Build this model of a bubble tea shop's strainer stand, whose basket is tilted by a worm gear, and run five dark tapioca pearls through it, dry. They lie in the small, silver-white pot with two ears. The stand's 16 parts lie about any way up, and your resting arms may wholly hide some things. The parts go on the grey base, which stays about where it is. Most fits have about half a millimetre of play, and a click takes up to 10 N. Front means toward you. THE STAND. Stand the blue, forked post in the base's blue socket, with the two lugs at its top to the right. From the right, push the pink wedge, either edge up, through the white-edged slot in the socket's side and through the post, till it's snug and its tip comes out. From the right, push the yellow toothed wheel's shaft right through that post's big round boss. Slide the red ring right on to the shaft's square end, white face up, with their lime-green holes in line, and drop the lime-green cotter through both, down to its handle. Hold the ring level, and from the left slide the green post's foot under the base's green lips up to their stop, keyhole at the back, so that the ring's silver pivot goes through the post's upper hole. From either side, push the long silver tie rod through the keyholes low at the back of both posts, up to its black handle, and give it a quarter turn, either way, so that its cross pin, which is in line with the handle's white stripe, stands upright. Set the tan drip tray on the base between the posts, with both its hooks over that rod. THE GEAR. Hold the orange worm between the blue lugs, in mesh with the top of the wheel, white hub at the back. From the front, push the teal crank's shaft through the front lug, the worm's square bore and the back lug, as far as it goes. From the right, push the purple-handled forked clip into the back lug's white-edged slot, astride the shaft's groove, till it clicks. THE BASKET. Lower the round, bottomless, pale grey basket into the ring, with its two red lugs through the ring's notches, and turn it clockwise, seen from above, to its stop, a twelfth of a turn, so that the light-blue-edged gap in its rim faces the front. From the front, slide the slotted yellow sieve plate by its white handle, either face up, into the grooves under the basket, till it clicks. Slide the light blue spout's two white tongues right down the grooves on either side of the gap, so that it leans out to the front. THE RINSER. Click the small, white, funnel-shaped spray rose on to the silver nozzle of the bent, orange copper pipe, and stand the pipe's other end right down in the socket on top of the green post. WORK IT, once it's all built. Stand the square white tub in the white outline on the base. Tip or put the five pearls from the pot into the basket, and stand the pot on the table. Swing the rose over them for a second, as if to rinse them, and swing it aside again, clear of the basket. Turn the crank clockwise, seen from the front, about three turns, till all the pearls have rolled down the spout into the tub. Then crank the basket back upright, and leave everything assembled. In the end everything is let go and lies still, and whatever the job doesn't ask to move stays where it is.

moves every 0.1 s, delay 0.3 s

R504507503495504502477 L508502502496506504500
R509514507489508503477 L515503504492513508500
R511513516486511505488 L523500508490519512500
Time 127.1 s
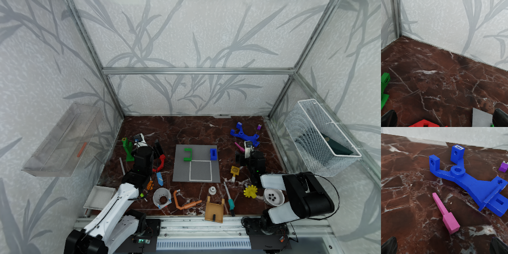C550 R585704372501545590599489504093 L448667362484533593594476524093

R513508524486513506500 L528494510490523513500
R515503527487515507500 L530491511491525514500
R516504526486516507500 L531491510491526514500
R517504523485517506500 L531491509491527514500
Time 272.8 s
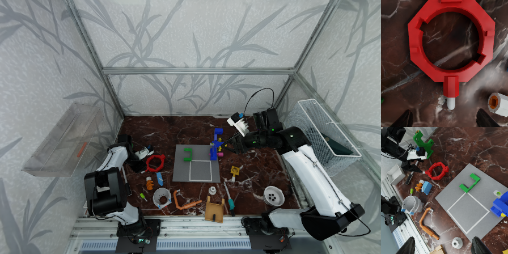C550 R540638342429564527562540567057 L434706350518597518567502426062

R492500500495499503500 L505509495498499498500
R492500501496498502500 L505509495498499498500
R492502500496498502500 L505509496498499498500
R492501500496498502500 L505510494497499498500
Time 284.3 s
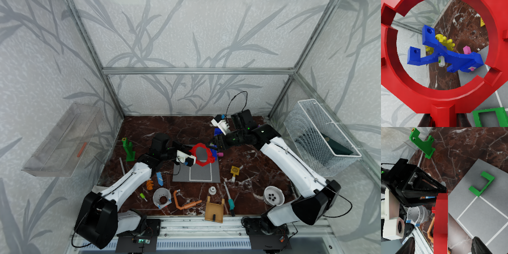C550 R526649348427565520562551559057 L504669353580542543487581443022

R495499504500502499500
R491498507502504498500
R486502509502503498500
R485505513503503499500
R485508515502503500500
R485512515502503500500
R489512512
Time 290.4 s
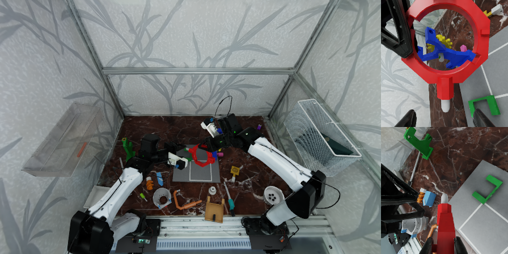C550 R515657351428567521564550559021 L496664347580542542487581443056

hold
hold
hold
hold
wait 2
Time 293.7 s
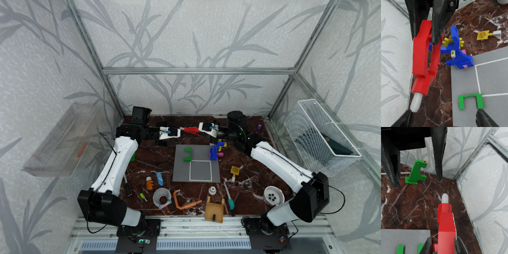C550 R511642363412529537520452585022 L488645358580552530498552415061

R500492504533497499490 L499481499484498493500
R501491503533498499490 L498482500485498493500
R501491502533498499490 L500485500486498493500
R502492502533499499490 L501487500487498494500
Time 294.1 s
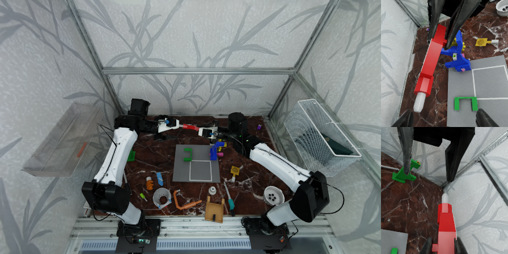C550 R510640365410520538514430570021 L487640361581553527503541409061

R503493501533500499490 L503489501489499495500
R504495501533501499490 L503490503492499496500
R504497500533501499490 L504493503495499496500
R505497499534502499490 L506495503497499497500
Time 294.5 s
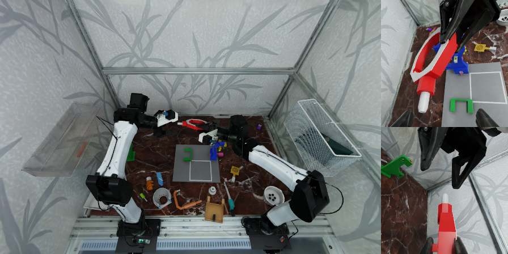C550 R509638365408510538511413549021 L486636364581553524508531405061

R506502498532503499490 L508495502499500497500
R506507498530503499490 L510497503
R507509497530504498490 L513500503
R507508496530504499490 L514503503
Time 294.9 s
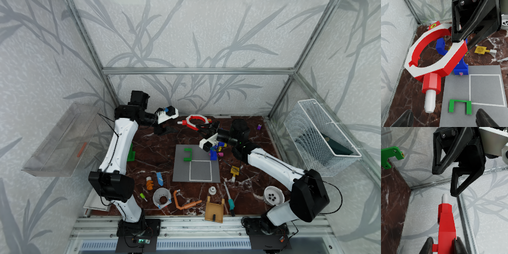C550 R510638364407499537508402519021 L487635367581553524511526404061

R506506498524504499490 L510503502
R506507500517504500490 L507501501
R505510502512505499490 L505501500
R505515503508505499490 L506502498499501499500
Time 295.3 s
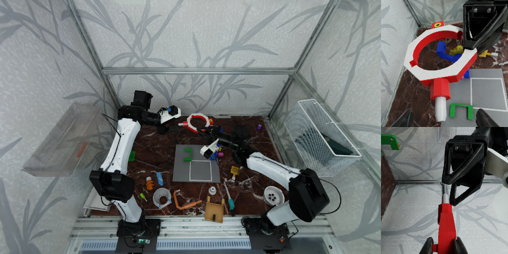C550 R511639362407491536507400493021 L490636368582552524511526404061

R505519503506505498490 L506500496
R505519503506505498490 L506499496499502498500
R504517504505505499490 L505498496
R504514505503504499490 L504498496
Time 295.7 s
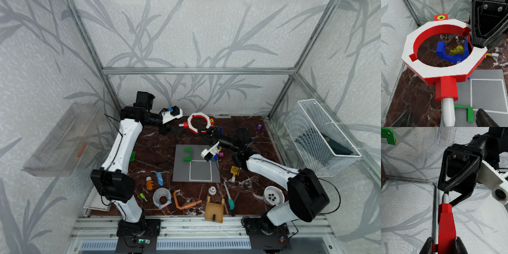C550 R512640360407487535507402481021 L491637369582552523511525404061

R503512506502504500490 L504497496
R503512507501504500490 L503497496
R503513507500504499490 L503496496
R503514507499504499490 L503496495
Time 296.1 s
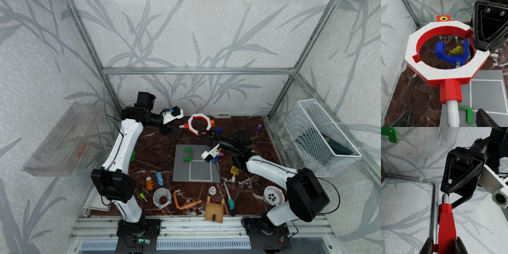C550 R512641359407486535506403477021 L492638369582552523511525404061

R502512506499504499490 L503496496
R502507505499503500490 L502496496
R501501503 L501496496
R501498501 L501496497
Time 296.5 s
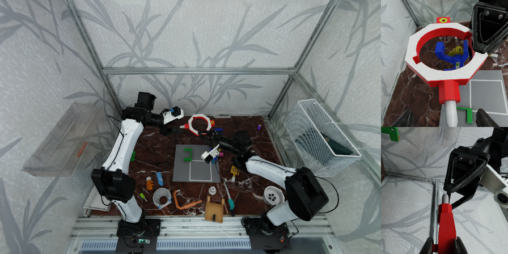C550 R512643360408486536505403476021 L492638369582552522511524404061

L501496497
L500497498
L500497498
L500498498
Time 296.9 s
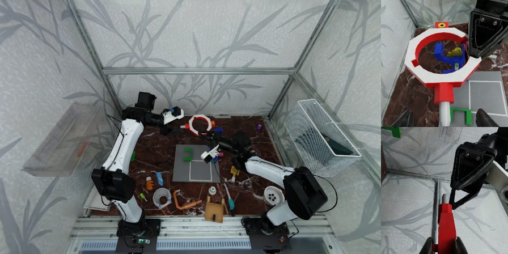C550 R513644361408486538505403476021 L493638368583551522510524403061

L500498498
L500498499
hold
hold
hold
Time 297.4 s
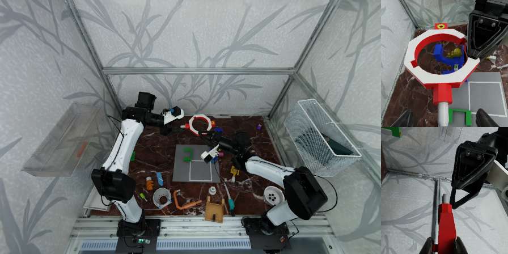C550 R513644361409486538505403476021 L493638368583551521510524403061

L502501504500496501500
L504502509500493502500
L507505510500494502500
L507508511501496502500
L503509511501496502500
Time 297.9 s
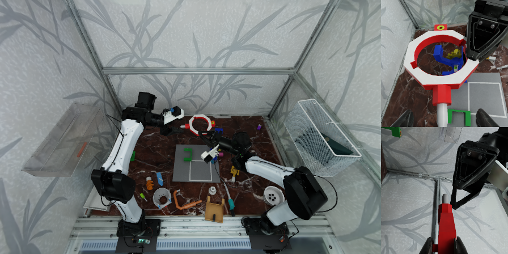C550 R513644361409486538505403476021 L494637367584551521511523403061

L503510511501497502500
L504508511502497502500
L505508511502497502500
L505510509502498502500
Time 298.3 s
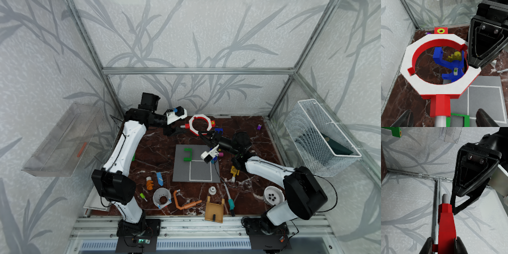C550 R513644361409486538505403476021 L496638368583551522512522403061

L504510508501498502500
L504510507
L502507507501498502500
L500506507502498502500
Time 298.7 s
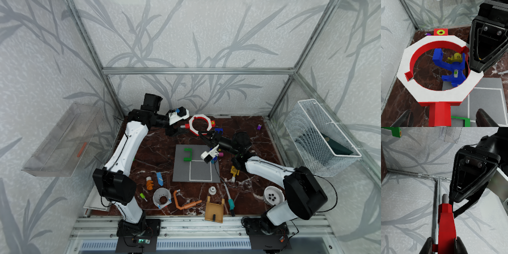C550 R513644361409486538505403476021 L499639368584550522512522403061

L498504508502498502500
L498504508502498502500
L498505508502498502500
L498505508502498502500
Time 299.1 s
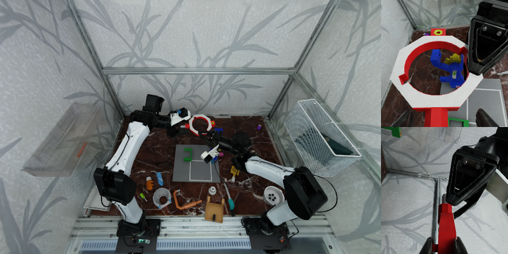C550 R513644361409486538505403477021 L500640368584550521512521403061

L498504507502498502500
L498505506
L498505504
L499504502
L500503501
L500502501
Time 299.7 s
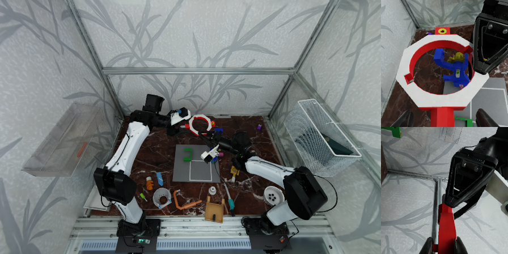C550 R513644361408487538505403477021 L500641369583551523513523404061

hold
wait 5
L501501500499500500460
L501501500499500500460
L501500500499500500460
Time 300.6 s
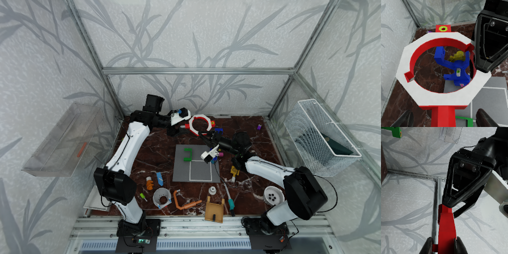C550 R513644361408486538505403477021 L500641370582551524513524404061

L500500500500500500478
L500500500500500500479
L500499500500500500479
hold
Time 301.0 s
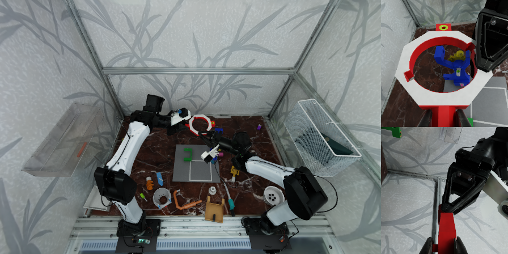C550 R513644361408486538505403477021 L500642370582552523513523404022

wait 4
R500500500500500500535
R500500500500500500535
R500499498501499500528
R500500497501498500500 L500496499
R507502494 L500494499
R514504491500498500500 L500494499
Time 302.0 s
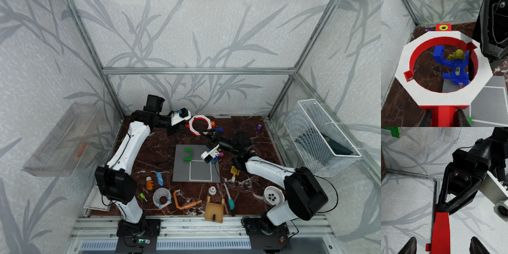C550 R513643361409486538505403476055 L500643370582552523513522403022

R518505491 L500494499
R512504494 L500494499
R509506496 L500494499
R507508498 L500494499
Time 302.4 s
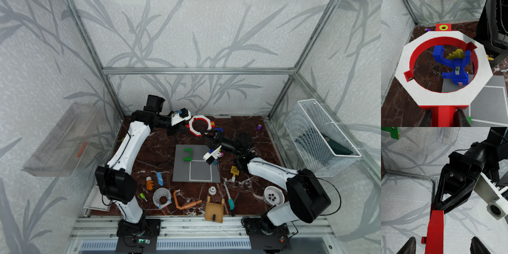C550 R516643359408485537506403475055 L500643370582553523513521403022

R509510499497500499500 L500494499
R509509500497501499500 L501495499
R509508499497501499500 L500495499
R508508500497501499500 L500496499
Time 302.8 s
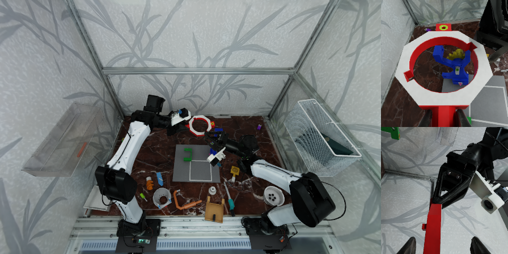C550 R519643357408484536506404474055 L500643370582553523513521403022

R507509500497501499500 L500496499
R504509501497500499500 L500497499
R502508501497500499500
R501507502497500499500
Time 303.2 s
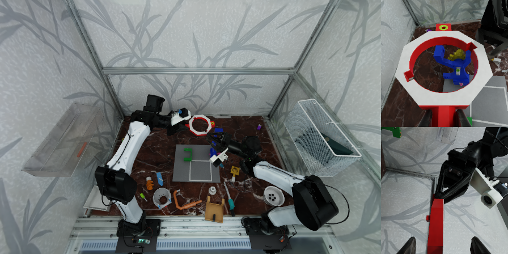C550 R522643357409484537506404474055 L500642370582552523513522403022

R500507502497500499500
R500507502497500499500
R500508502497500499500
R500507502497500499500
R500507502497500499500
R499506502
R499505502
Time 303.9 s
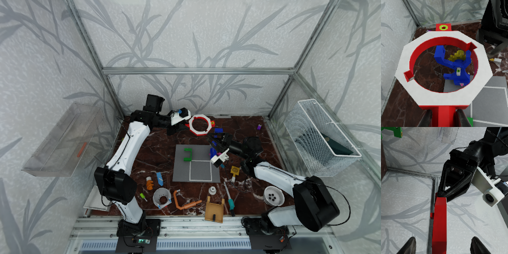C550 R523644356409485537505404474055 L500642370582552524513523404022

R499504502
R499504501
R499503501
R500503501
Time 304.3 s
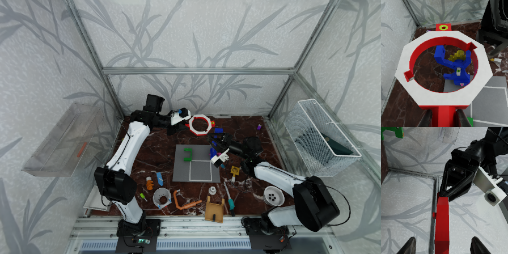C550 R523645356408485538505403475055 L500642370582552524513523404022

R500502501
R500502501
hold
hold
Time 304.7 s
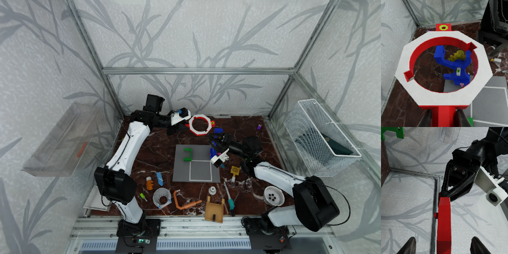C550 R523645357408486538505403476055 L500642370582552523513523404022

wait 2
R509501493500498500508 L491496493498501500490
R518502486500496500508 L483491486497503500490
R526507488498496499505 L472489484495498500490
R527504490498496499500 L464491486493493501490
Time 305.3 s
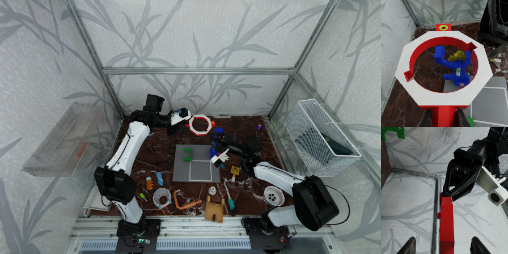C550 R523646357408487538504403477057 L500641370582552523513523404022

R529504498497498499500 L463496485493488501490
R531508503495499498500 L466499484494486500490
R534510506494500498500 L467502485495485500490
R535509507496501498500 L465509484492482500490
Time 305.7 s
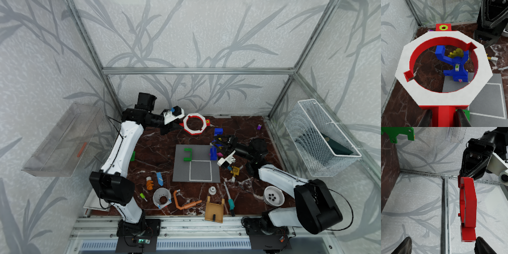C550 R532651356408491538503402483064 L492637367582552526516522404022

R536510506498501499500 L463513484491480500490
R528508504499501499500 L468517487491481500490
R525513504499501499500 L469520485491480500490
R524516504500501499500 L468522484491479499490
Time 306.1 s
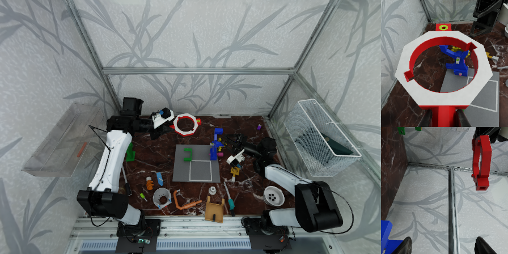C550 R545655361410494543500401488064 L481634360579550535529521406022

R519516503 L471523487491481499490
R518520502502501500500 L471524486491480499490
R516522500504500500500 L472527484491480499490
R512518499505500499500 L474528486491482499490
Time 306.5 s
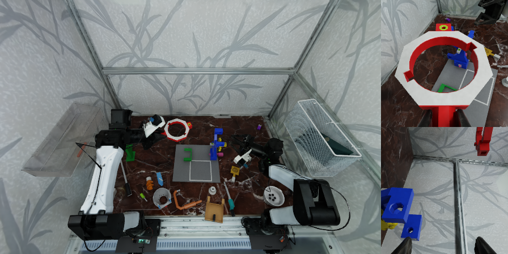C550 R555660363412497547499400492064 L473637352573551545545515412022

R512521497504501499500 L476528487492482499490
R510523495504501499500 L478529488492482498490
R511532495503501499500 L477534486491481498490
R508522497 L481526493493485499490
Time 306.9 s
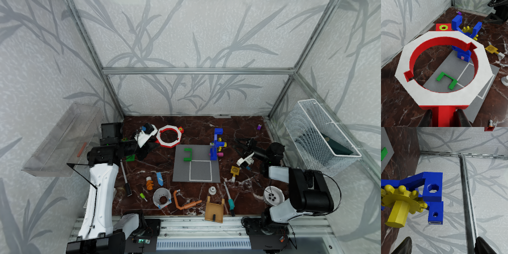C550 R561669365413498549500400495064 L466641345567552553557510419022

R504516500502502500500 L485524494494488499490
R501512502501503500500 L487525495494490499490
R500514503499504500500 L488526495493490499490
R496513508498504501500 L490520498494492499490
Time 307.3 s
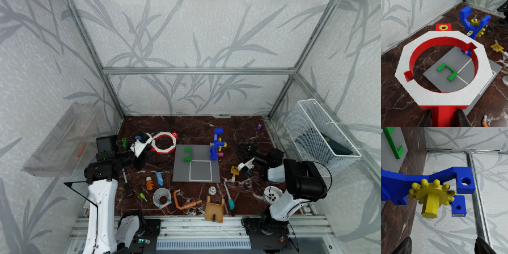C550 R565680364414499551499400497064 L462646338560552561568506427022

R493507511499504500500 L492514502495494500490
R493504511 L492514505494495500490
R491499510501501500500 L492514505494495500490
R492498510 L493514505494495500490
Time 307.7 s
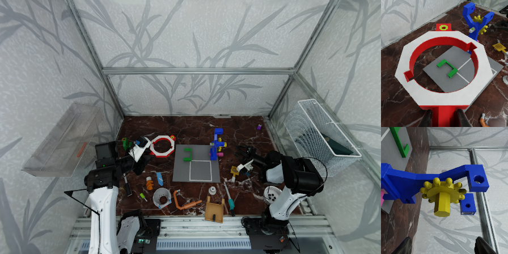C550 R564686364415500553500400501064 L460649335558552563572504431022

R490497509 L493514505495496500490
R490496508502500500500 L494513505495496500490
R490496508 L495509504497497501490
R491496508502499500500 L497503503
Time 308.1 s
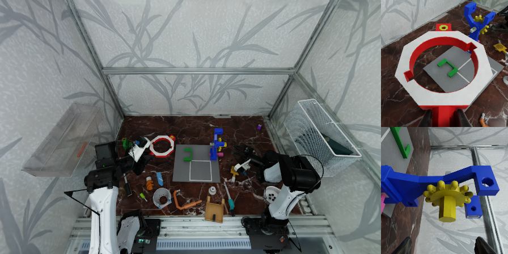C550 R562687365415501553500400502064 L460650336557552563573503431022

R493496507
R495497507
R497497506
R498497505
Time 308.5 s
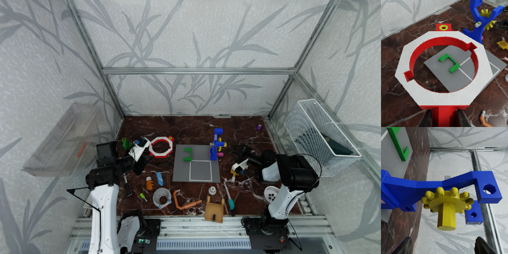C550 R559686366415500552500400501064 L458653337555555562575500434022

R498497505
R498497505
R498498505
R499499503
hold
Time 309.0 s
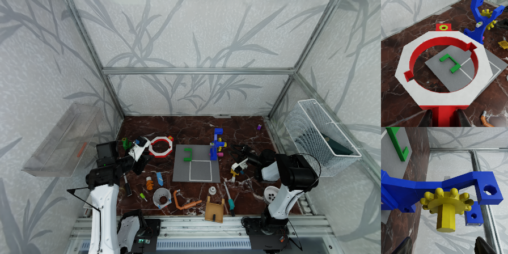C550 R559686366415500552500400501064 L458653337555555563575501434022

hold
hold
R498499505501502502500
R496498509502503504500
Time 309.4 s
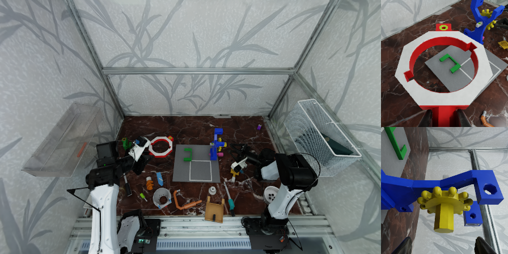C550 R558686368415500552500400500064 L458653337555555563575501434022

R493501511500503503500
R491502511500502501500
R490498510
R489499509
R493501506
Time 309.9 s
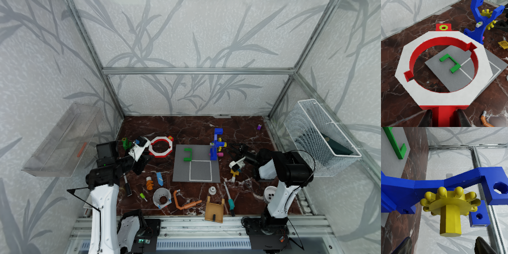C550 R556688370416499553502400502064 L458653337555555563575501434022

R494502505
R495501506
R494501506
R493500505
